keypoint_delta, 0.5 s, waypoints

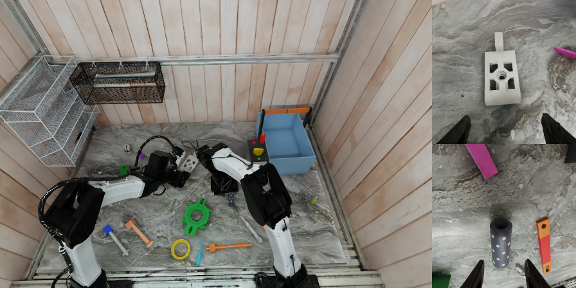R 30 849 441, 26 96 -3, 97 -26 3, 47. L -175 841 540, 37 68 63, 86 1 -51, 79. Camera 903, -2 78 63, 100 3 0

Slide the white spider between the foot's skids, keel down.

R497492496492501505501500504 L529529547513456539499456532
